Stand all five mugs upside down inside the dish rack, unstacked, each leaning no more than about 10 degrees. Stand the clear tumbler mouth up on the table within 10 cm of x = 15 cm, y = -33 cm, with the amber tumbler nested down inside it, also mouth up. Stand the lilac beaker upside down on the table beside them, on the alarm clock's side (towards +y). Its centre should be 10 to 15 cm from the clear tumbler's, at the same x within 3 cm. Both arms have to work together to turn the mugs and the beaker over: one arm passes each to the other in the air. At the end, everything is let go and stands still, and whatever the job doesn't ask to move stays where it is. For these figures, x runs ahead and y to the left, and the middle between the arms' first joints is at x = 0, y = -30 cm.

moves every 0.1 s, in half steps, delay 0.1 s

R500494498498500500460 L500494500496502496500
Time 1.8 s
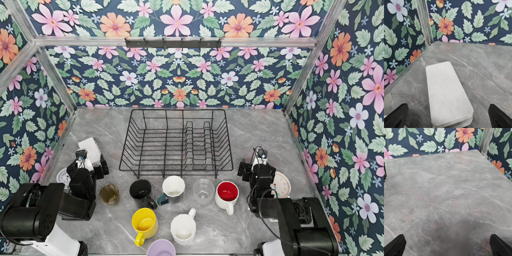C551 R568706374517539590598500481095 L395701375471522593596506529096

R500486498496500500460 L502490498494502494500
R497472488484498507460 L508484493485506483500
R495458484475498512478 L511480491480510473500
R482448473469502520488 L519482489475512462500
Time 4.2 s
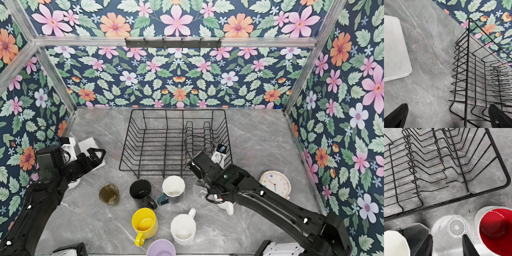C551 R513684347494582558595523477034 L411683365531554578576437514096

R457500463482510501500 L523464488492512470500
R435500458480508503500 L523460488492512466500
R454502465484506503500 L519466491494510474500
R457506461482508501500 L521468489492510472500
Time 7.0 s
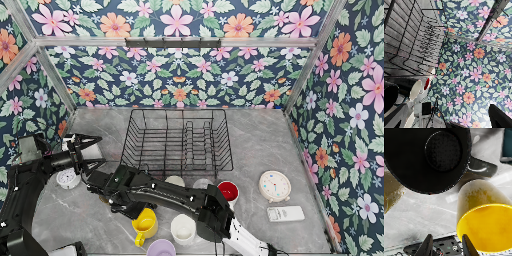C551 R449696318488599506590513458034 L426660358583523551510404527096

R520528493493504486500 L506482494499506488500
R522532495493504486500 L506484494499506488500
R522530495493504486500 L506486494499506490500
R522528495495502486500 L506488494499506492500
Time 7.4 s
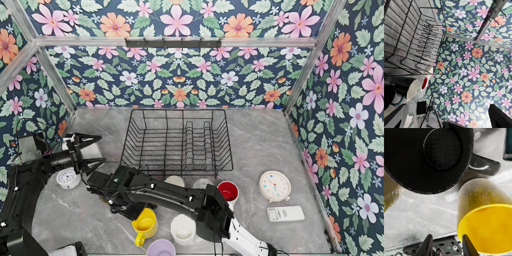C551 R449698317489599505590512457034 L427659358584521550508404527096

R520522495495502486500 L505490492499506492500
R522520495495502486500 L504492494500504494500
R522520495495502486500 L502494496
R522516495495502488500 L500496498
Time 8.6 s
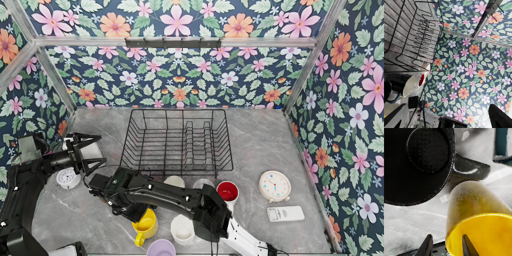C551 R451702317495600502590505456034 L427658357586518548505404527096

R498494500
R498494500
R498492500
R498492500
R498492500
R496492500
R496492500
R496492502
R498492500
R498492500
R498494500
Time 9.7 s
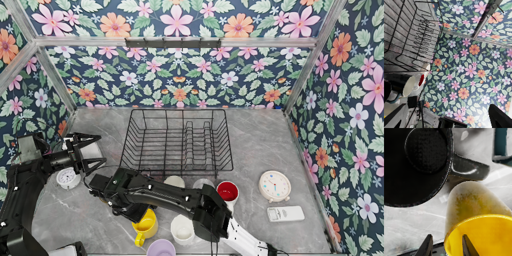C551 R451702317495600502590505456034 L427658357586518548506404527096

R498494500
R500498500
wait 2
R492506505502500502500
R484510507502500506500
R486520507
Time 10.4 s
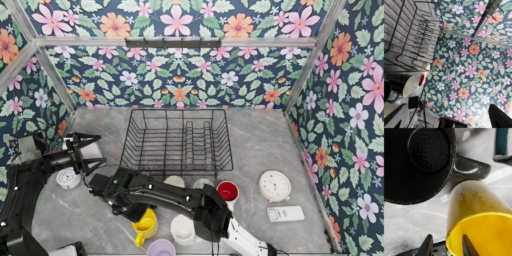C551 R451701317493600503589507456034 L427658357586518548506404527096

R492530507
R498530504
R496522506
R498516504502500500500
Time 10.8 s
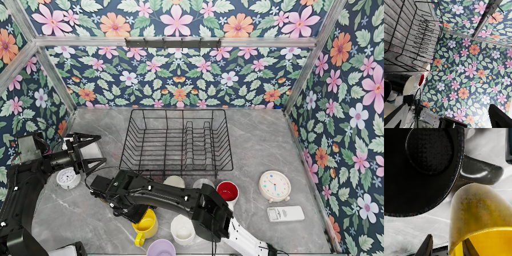C551 R450706317493600503589507456034 L427658357586519548506404527096

R502514504
R506516502500500496500
R508516501
R504512502
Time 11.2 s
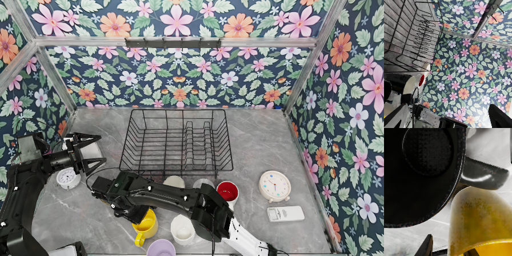C551 R451707317493600503589507456034 L427658357585519548506404527096

R506512502
R504512502500498496465
R504510502500498496465
R504508502500500498488
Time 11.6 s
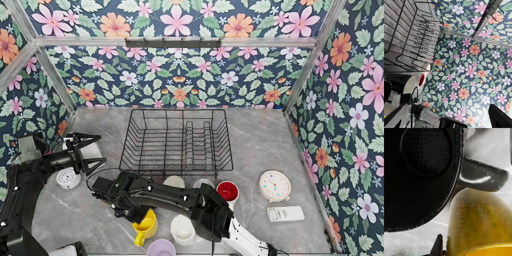C551 R451707317494600503589507456007 L427658357585519548506404527096

R504508502500498498494
R504508502500498498494
R504508502500500498494
R504508502
R504508502
R504508502
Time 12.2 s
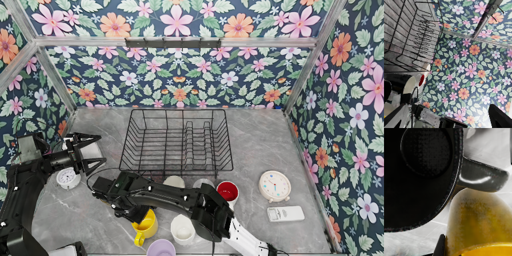C551 R451707317493600503589507456007 L427658357585519548506404527096

R502508502
R502508502
R502508502
R502508502
R502506500
R502506502
R502506500
R502506500
R502506502
R502506500
R502506502
R502506500
R502506500
R502506500
R502506500
R502506500
R502506500
R502506500
R502504500
R502504500
R502504502
R506494498498500496493
R508484495
R496456496497504508494
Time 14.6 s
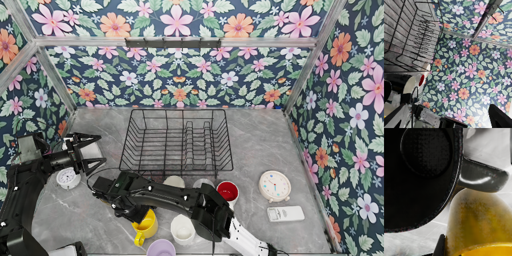C551 R451707317494600502589507456007 L427658357585519548506404527096

R486428497495506520493
R482424497496506524493
R474396500497508538493
R466366498498510554493
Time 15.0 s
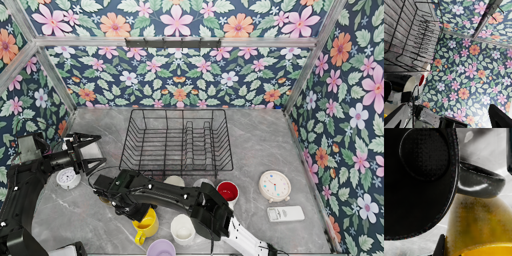C551 R452707319494600501588506454007 L427658357585519548506404527096

R464362494498508554493
R472340496500508566493
R470358494502506558493
R480354495500506564493
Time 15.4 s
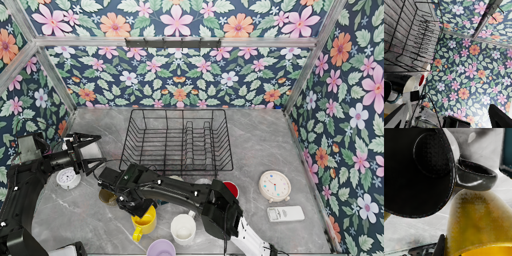C551 R453699320480598501584518449007 L427658357585519548506404527096

R488348501501508570493
R502340504501508578493
R492350503505506570493
R484340505509504576493
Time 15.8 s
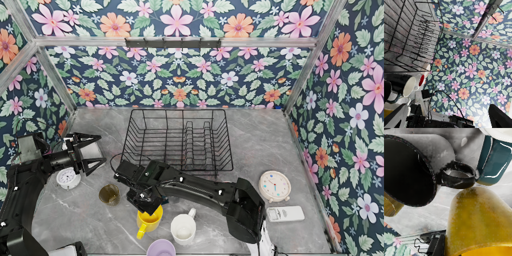C551 R460691322466594503577530444007 L427658357585519548506404527096

R480338505512502581493
R496336502514500585493
R486344501513498575493
R466354502514496565493
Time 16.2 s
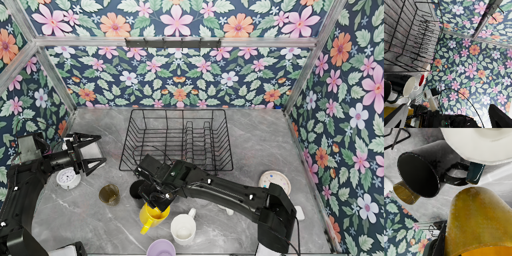C551 R466684324449586507567545441007 L427658357585519548506404527096

R464350502517494569493
R482344499519492577493
R488348495519492571493
R476346498518492563493
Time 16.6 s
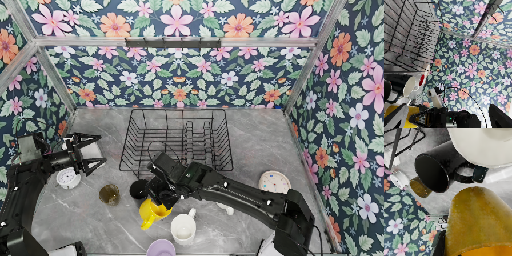C551 R469680325439579510560554441007 L427658357585519548506404527096

R456356497518490557493
R470350494522488565493
R476356494520490561493
R488340499529488570493 L503496510500496502500
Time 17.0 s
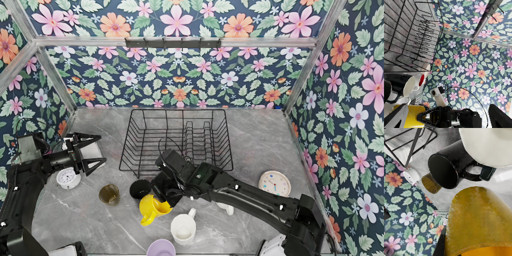C551 R469676326433573512555561443007 L427658357585519548506404527096

R480340501529488566493 L503496510
R474348498526488560493 L505496508
R465358492524486553493 L504498502
R478346496530484564493 L509496507500496502500
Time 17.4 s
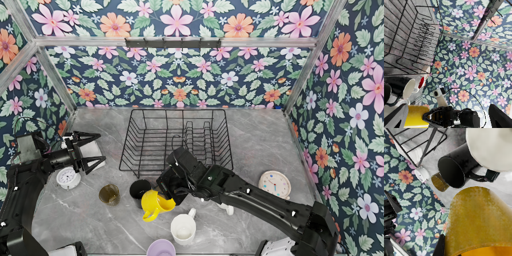C551 R471673328427566516549567444007 L426658359584519551506404527096

R482350495530484560493 L508496505
R481352491530484558493 L510498503
R471350490530484552493 L508500499
R469356486527484550493 L508500497
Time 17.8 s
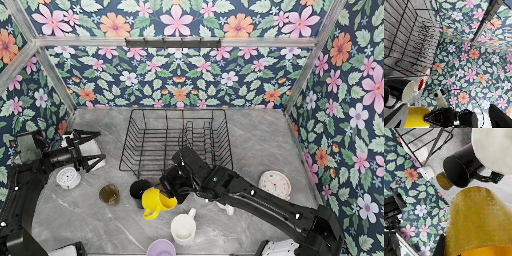C551 R472671329423561517544571445007 L426657360583520552506404527096

R488352499536484560493 L534502494498496502500
R488354501536484560493 L534502492
R503352516545484567493 L550502493496494504500
R508358526549486567493 L556494498500490504500
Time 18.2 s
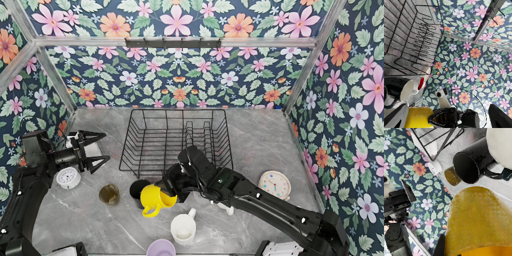C551 R473666330416552518537578449007 L432657358583521552507404527096

R516366531553486567493 L574494497500490502500
R512364523554484562493 L570490497504488502500
R511354519560482562493 L566488498504488498500
R500354504556482554493 L536494506504488498500
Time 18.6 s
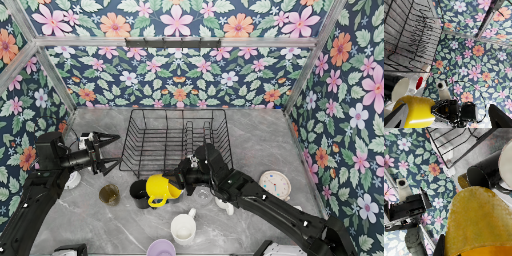C551 R479666338411538523525586456007 L445656356583522551509404527096

R506354504560480554493 L542500499502490494500
R510356505562482552493 L544500495502492494500
R523364512568482554493 L563502482502496494500
R529370518570486551493 L563500482504498494500
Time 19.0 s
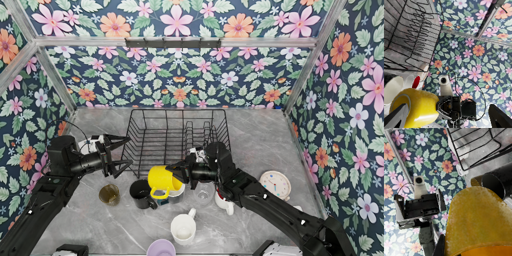C551 R482663343406524525515593466007 L454657353583522550508405529096

R523374512569484545493 L547498489504496494500
R517384509565484540493 L534500494504496496500
R512392503560486534493 L526500494504498496500
R514400499556488530493 L523500490504500496500
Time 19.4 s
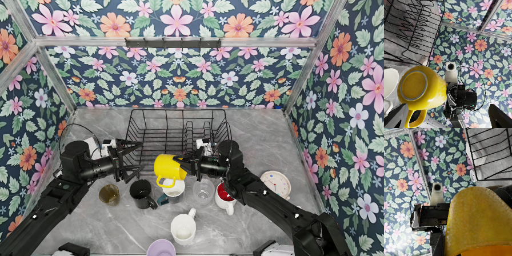C551 R487660350404511527505597478007 L462658350585522548508405529096

R512406495552490527493 L519500491504502496500
R510410493548490523493 L512496495
R507414491546490521493 L506494500506498498500
R505418492541492519493 L502494500506498498500
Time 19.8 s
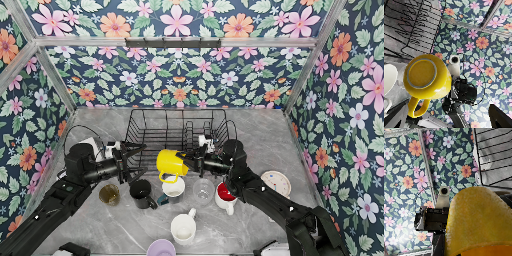C551 R489660353404506527501599483007 L464659349586521547507405530096

R505422492539494517493 L502494500506498498500
R505426492539494515493 L502494500506498498500
R505426492537494516493 L502494500506498498500
R503424488537494516493 L502494500
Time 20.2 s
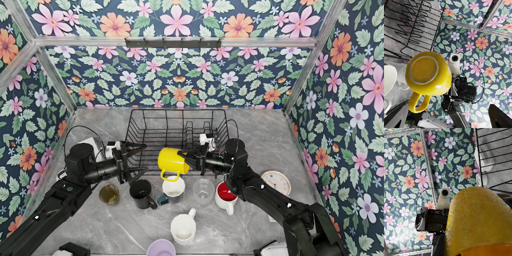C551 R490660355404505528501599484007 L465659349585521548507405529096

R501422484537494516493 L500494500
R499420482537492516493
R499420482537492516493
R499420482537494516493
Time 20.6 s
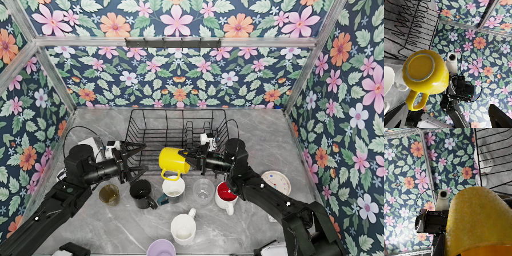C551 R490660355404505527501599485007 L465658349585519549506404527096

R499422484535494516493
R501430488531496514493
R501438490527498512493
R501448492523500510493
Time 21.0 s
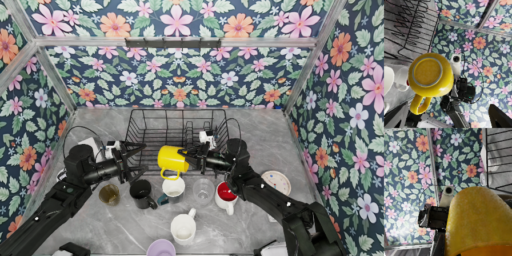C551 R490656353403499525497600493007 L465658349585519549506404527096

R500460498517500507493
R500476502508502505493
R500490504
R500500504
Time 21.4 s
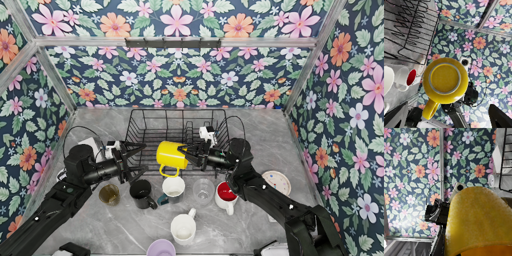C551 R490650352403493524494600502007 L465658349585519549506404527096

R500506506
R500506506
R500506506
R500506506
R500506504
R500506504
R500506502
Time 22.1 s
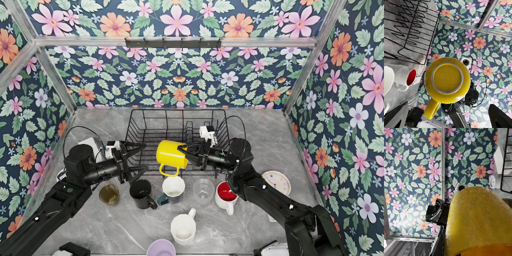C551 R490650353403493524493600502007 L465658349585519549506404527096

R500506502
R498506500
R500506500
R500506500
R500506502
R498506500 L510496505500492498500
R498506500 L519490513502484498500
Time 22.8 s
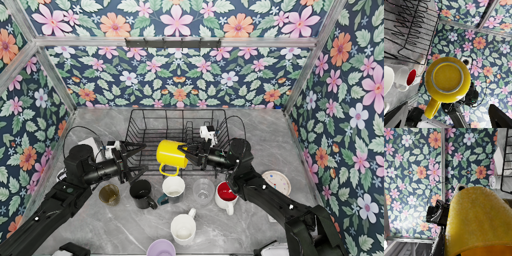C551 R490650353403493525493600501007 L465658349585519549506404527096

R500506500 L541490507504490496500
R500504502 L552488504506496496500
R500504500 L537490510506498496500
L526494522504494496500
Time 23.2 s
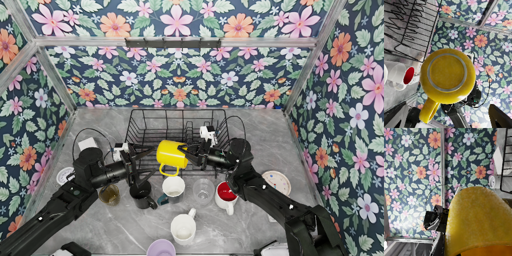C551 R490650353403493525493600501007 L474659346586520546507404528096

L518490535506492496500
L523492541506492496500
L529490540506496496500
L520476531510496495500
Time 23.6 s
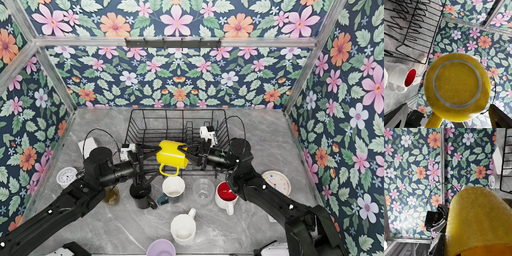C551 R490651353403494525494600500007 L477663350585522548507405530096

L520470529510496493500
L518472527510496493500
L520474529510496493500
L516474525508496495500
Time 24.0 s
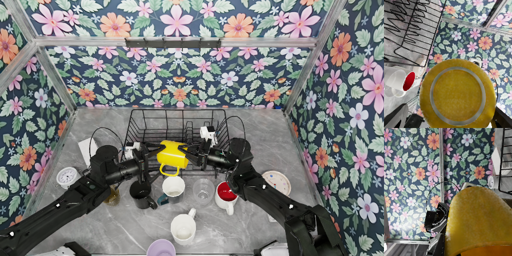C551 R490651353404494526494600499007 L479663352585521548507404529096

R498498496 L514476523506498496500
R498498496 L514480523
R500498496 L516484523
R500498496 L517486521504498498500
